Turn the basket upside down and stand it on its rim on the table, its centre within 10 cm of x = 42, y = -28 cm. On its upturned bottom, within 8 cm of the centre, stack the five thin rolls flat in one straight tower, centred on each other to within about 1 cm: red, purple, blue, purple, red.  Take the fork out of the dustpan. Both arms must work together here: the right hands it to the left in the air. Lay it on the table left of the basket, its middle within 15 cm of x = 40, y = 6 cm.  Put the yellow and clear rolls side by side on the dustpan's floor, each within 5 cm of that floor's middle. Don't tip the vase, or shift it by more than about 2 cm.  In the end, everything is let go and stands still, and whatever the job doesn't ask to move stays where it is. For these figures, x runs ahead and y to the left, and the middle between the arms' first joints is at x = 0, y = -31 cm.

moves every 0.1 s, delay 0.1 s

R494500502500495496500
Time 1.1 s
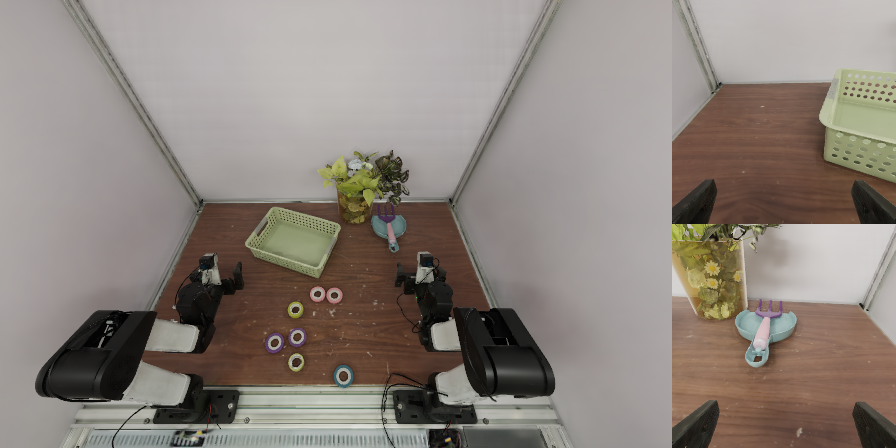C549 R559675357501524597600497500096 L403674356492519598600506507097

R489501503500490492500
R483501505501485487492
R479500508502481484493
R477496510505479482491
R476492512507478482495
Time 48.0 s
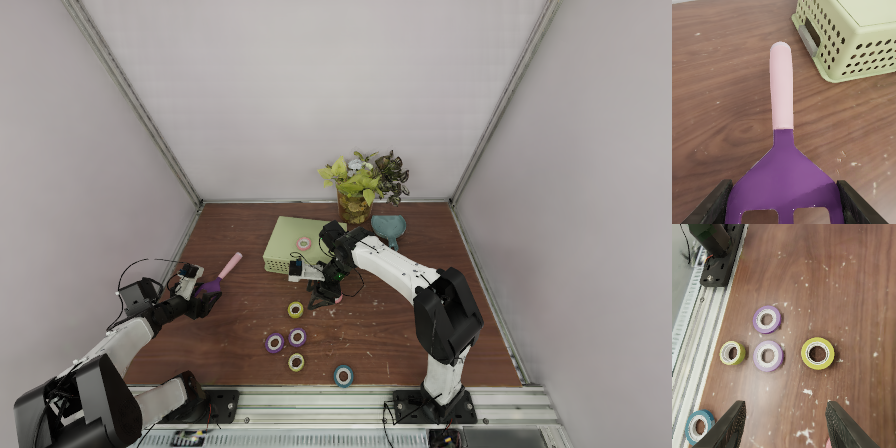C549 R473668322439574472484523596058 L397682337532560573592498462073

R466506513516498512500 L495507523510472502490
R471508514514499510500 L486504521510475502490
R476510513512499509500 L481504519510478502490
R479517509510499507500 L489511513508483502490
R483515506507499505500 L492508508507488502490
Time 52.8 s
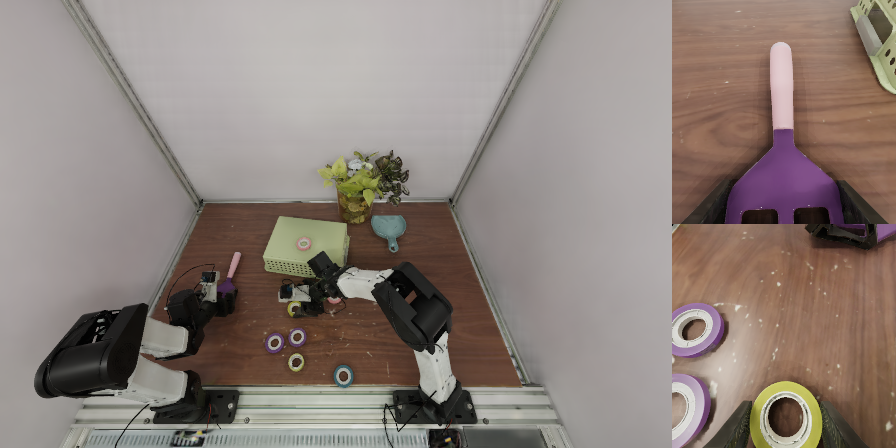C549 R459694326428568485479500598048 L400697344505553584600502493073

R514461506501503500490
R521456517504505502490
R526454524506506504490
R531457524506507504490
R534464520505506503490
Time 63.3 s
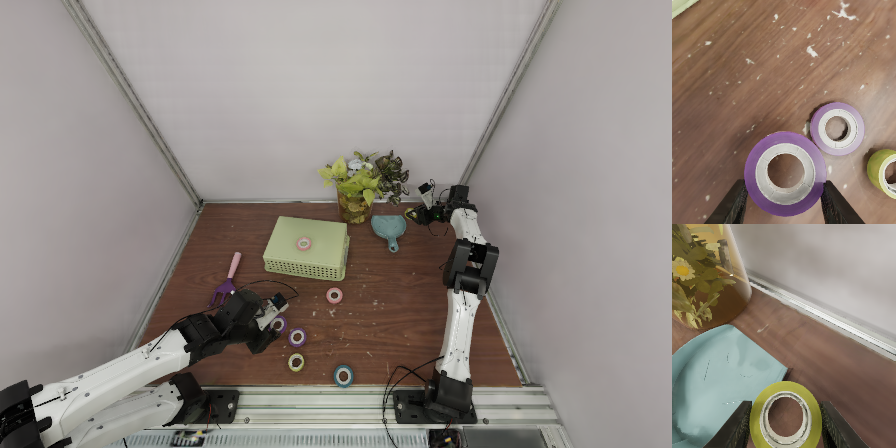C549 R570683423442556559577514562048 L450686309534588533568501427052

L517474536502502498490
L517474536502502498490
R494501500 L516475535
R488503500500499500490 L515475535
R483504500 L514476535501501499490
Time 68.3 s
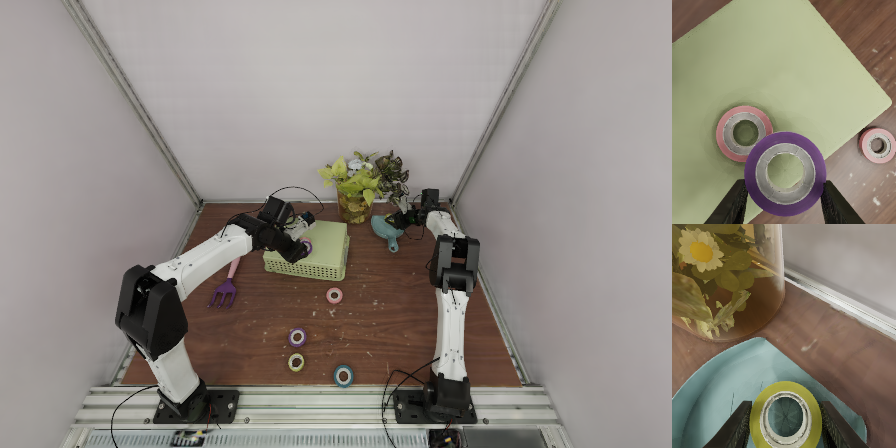C549 R550691423444562555575511565048 L466667363535587534569501427052

L493508532
R499498501 L491512531
R499498501 L494517516
L498518505
L502512498
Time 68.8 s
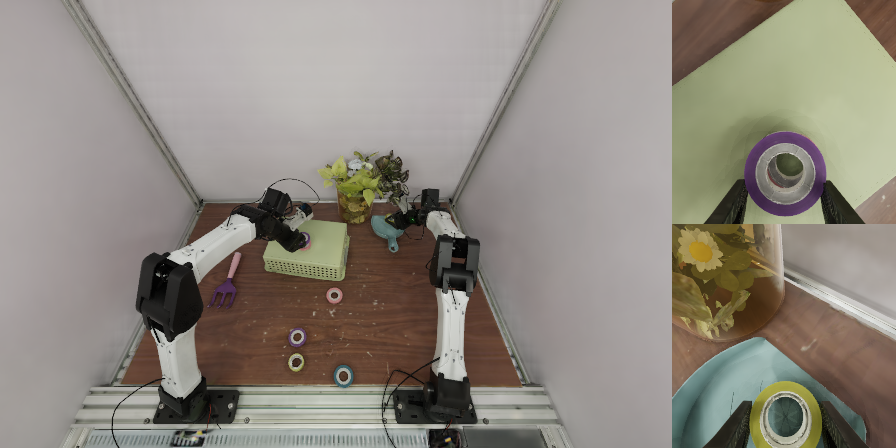C549 R550691423444562555575511565048 L463670375534587536570502429052

L503509498
L502509497
L502509497
L502509497
L502509497
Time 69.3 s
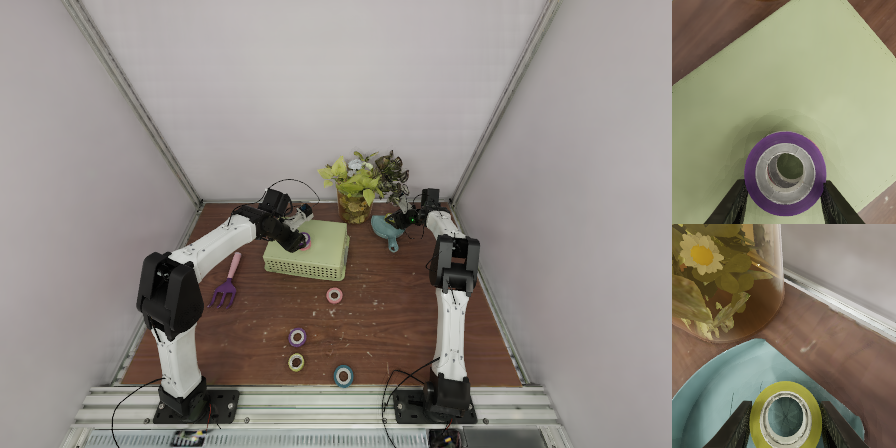C549 R550691423444562555575511565048 L463671375535587536569502428052

L501508497499501500523
L502505498500500500523
L502502499500500500520
hold
hold
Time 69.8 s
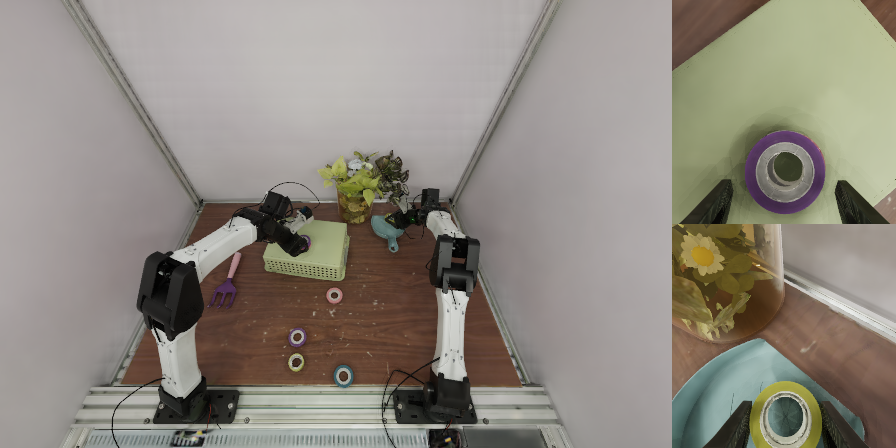C549 R550691423443561555575511565048 L463673375535587535569501428074

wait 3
L494487495
L488474489
L488474488
L482467480
L475462475
L479468464502503499500
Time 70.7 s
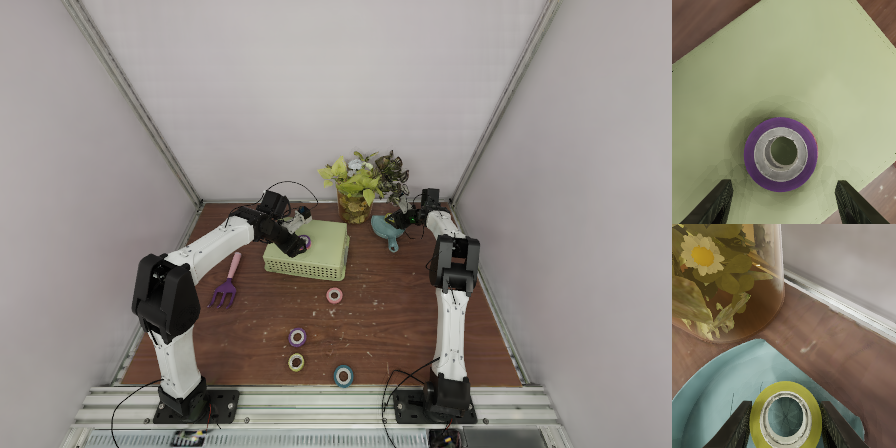C549 R550691423443561555575511565048 L461670372534588534569501428074

L488475457501505500500
L503487454500507500500
L512495455500508500500
L519498455500509500500
L520497458501509499500
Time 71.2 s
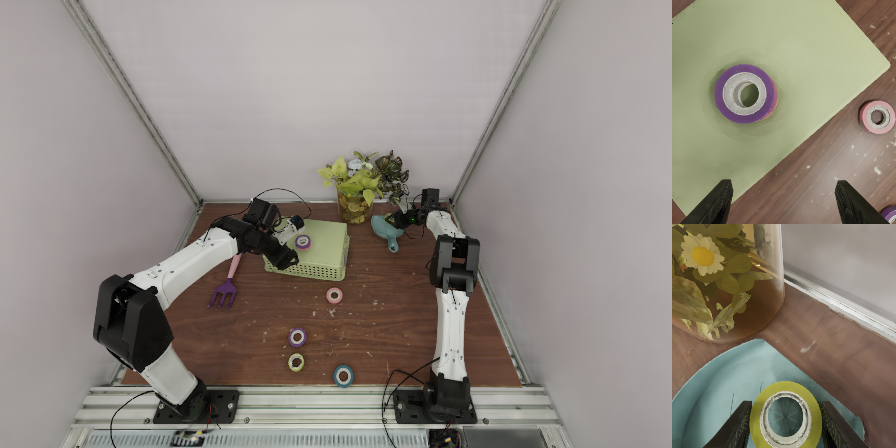C549 R550691423443561555575511565048 L459666356535588531565500424074

R500501500500500500514 L519493462503508498500
R500501500500500500509 L519492463504507498500
R500501500500500500508 L519492463504506498500
L519493464503505498500
R505496502502500503500 L517494465503505498500
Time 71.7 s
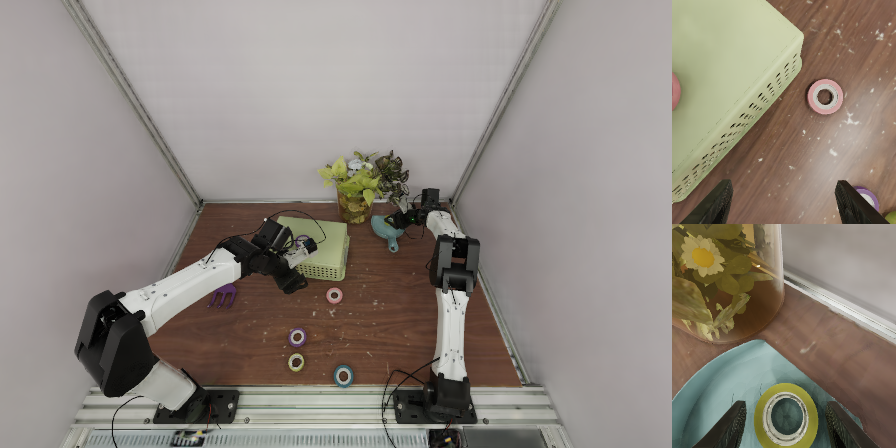C549 R550690423443561555575511565057 L468669339539589524553499415074

R511491504504500507500 L516496466503504499500
R519488504503501507500 L516496465504504499500
R528487504501503507500 L516496466504504499500
R531487502500504505500 L516496466504503498500
R529494498497504505500 L516495468504503498500
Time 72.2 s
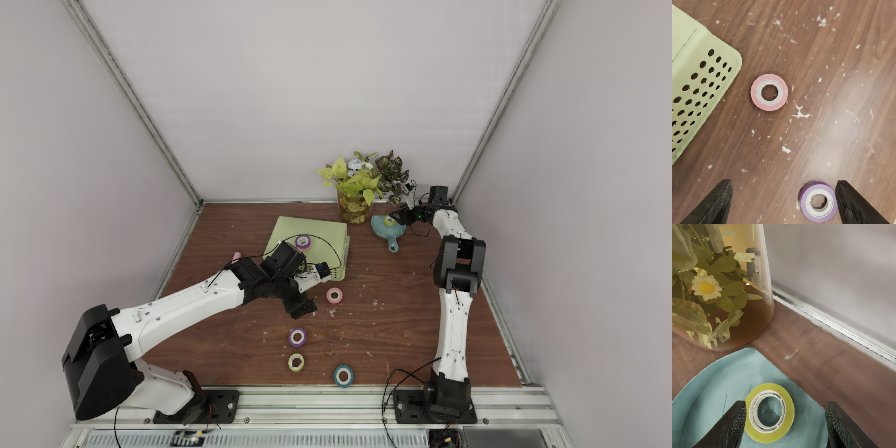C549 R556683426441554560575510565057 L477671322542589519543499410074

R526499490494503504500 L516496468503503498500
R526497486494503502500 L516496468503503497500
R526493482495502501500 L516497468503503497500
R527487479497502499500 L516497467503503497500
R520484470499501497500 L517496468503503497500
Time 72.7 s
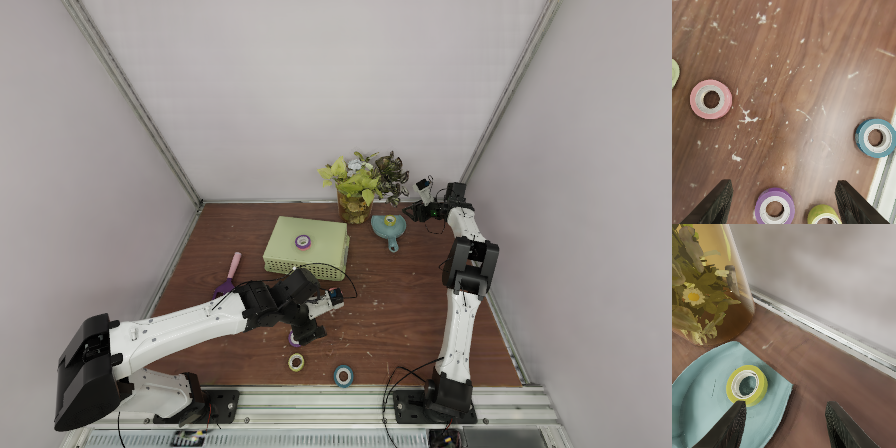C549 R568677424443553563579512561057 L485674306544589514533499405074

R513489462499500495500 L517496468504502497500
R504499457499500494500 L517496469504502497500
R501504459501500493500 L517497469503502496500
R501507460501500493500 L518497470503502496500
R505505463501501492500 L518499470503502497500
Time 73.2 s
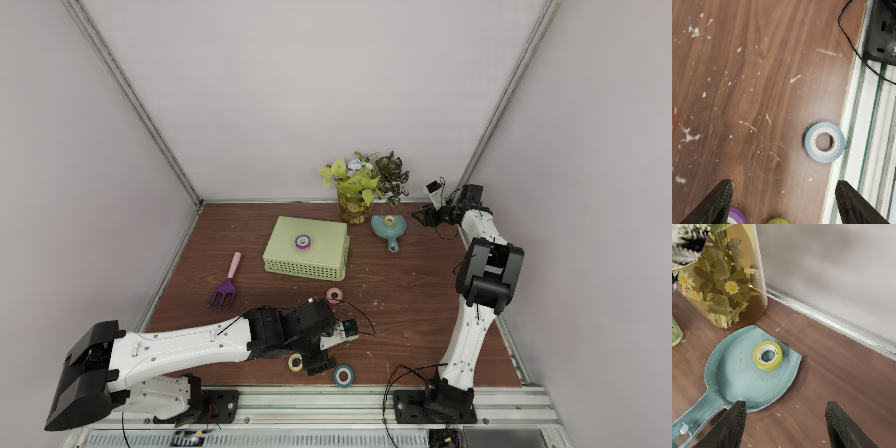C549 R571669409446555564579508560057 L493675290547588510522499402074

R510498467501502492500 L516506474503502497500
R512495470501502493500 L513513480502501498500
R512496476500502494500 L509515488
R511500481498501496500 L506514496502497499500
R509505485496501498500 L504512502502497498500
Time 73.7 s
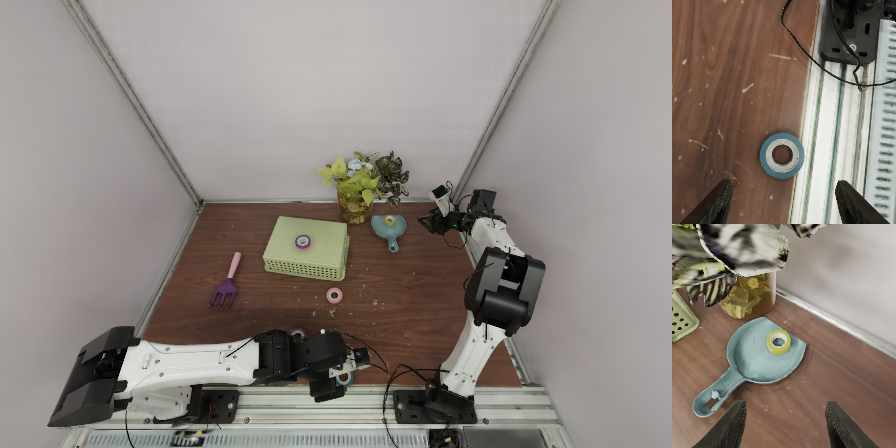C549 R573660398450554568580499560057 L498680278549587506515499401074

R507510486494501499500 L503510504502497498500
R506510486493501500500 L501509505502497499500
R504508487494501500500 L501507505502497499500
R504506489494500500500 L501506504502497499500
R504504490495500500500 L500507504502497499500
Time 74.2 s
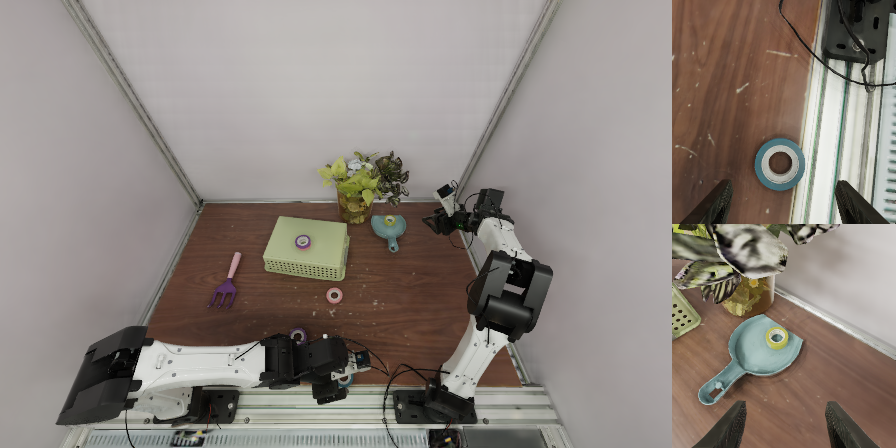C549 R576658395451555568580498560057 L499684277549587507515499401074

R505504491495500500500 L500507504502497499500
R504503491496500500500 L499507504502498499500
R503504493496500500500 L500504504502498499500
R502505494497500500500 L500501504502498499500
R501506495497500501500 L500500504502498499500
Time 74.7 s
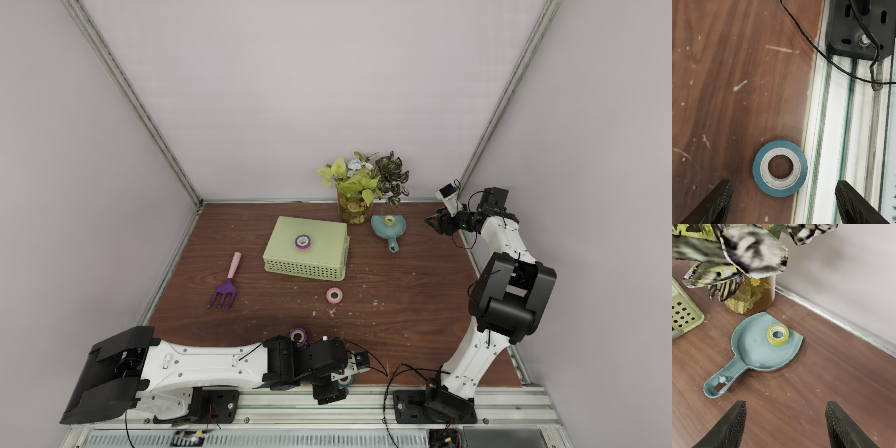C549 R577656393451556567580498560057 L499686278550586507516499401074

R501508496497500501500 L499500503502498500500
R501509496497500501500 L498500503502498500500
R501509496496500501500 L498500503502498500500
R501508496497500501500 L498500503
R500508497 L499499502
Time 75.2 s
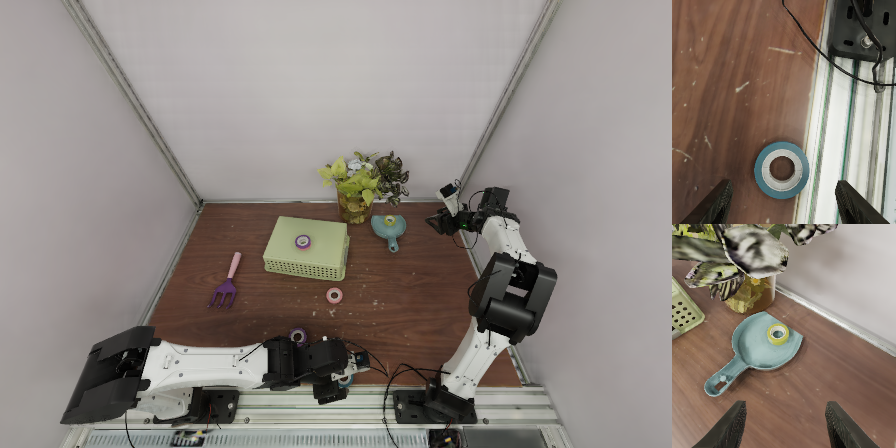C549 R577656393451557567580498560057 L499687278550586508516500401074

R500506499 L500498501
R500506499 L500498501
R500506499 L500498500
R500505499 L500498500
R500505500 L501498500
R499505500 L501497500
R499505500 L501498500
R499505500 L501498500
R500505500 L501498500
R500505500 L501498500
R499505500 L500498500
R500504500 L500498500
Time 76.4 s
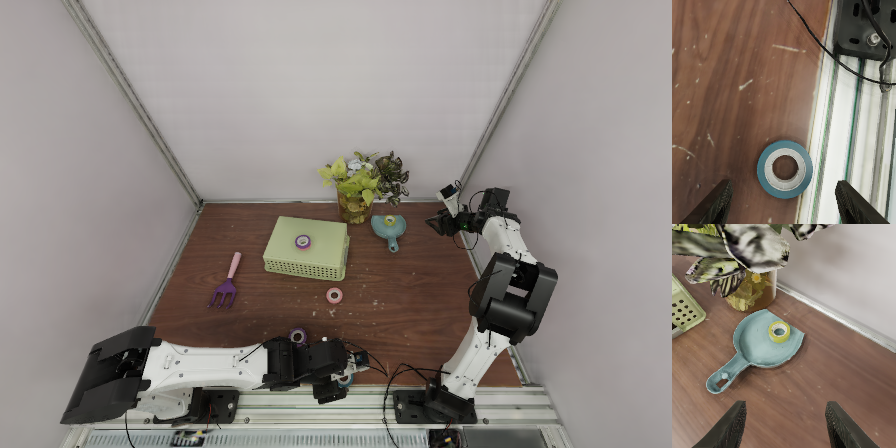C549 R577657392451557566580499560057 L499687278550586509517501402074

R500503500 L500498500
R500502501
hold
hold
hold
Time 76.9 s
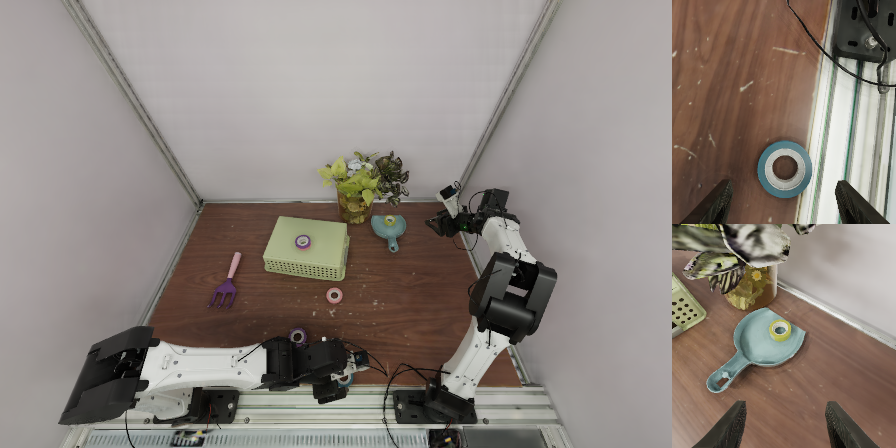C549 R577658392451557566580500560057 L499686278550586510517501402074

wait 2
R492501490500499499500 L497511499
R483503479499498499500 L495522499
R476502469499497498500 L495530499
R473489467503496496500 L499531499
R472479470507495494500 L504525500
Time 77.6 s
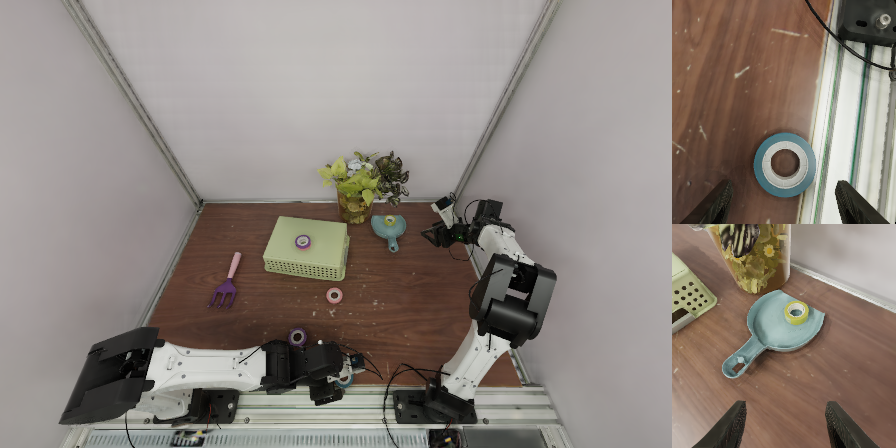C549 R573666384449561560579507560057 L497692278550586509517501402074

R473479471507495494500 L504519500
R474486470505496494500 L504513501
R474490469504496495500 L503512500
R474493468504496495500 L501513500
R476492469504496494500 L498513499
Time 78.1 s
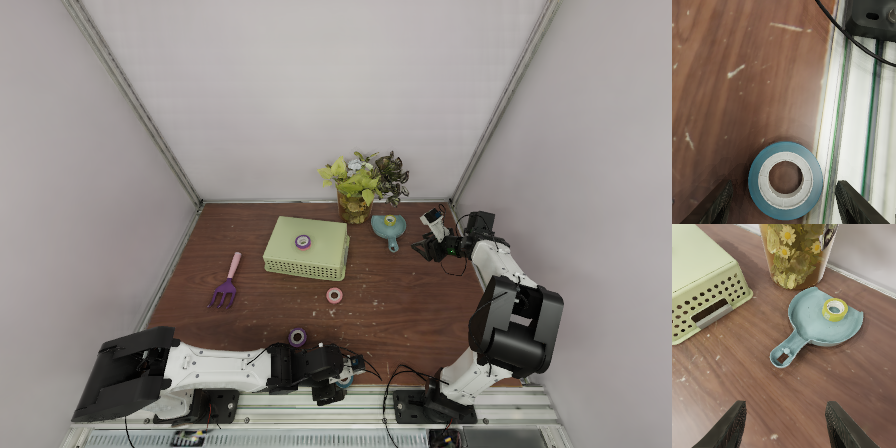C549 R561664370446561558576505565057 L498696278552585510518501402074

R476493470504496494500 L498511499500500503460
R476493470504497494500 L498510499500500503460
R476495469503497495500 L498510500500500503460
R476496469503497495500 L498510500500500503460
R476496471503497495500 L497510499500500503460
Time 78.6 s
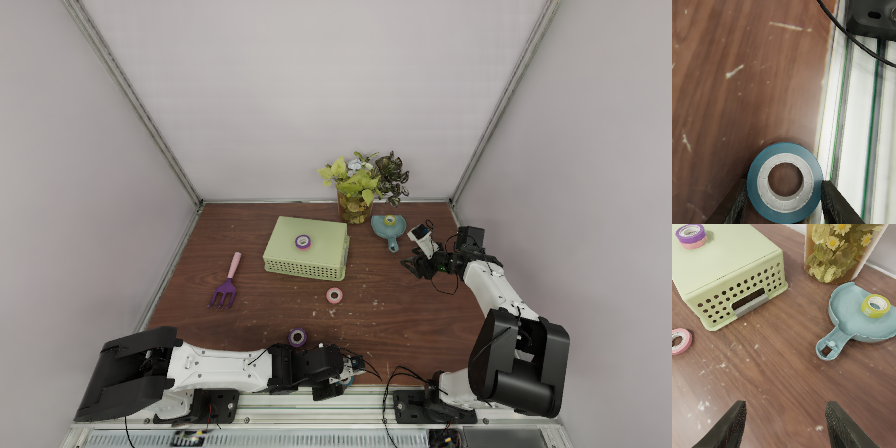C549 R550665356443562554571503570056 L499696278552585510518501402052

R475497471502498495500 L496510499500500504460
R476497473502499496500 L494495500499500504490
R478497476502500496500 L491480501499499505490
R484497483502501497500 L490474502499499504490
R482497483502501497500 L484467511500497502490
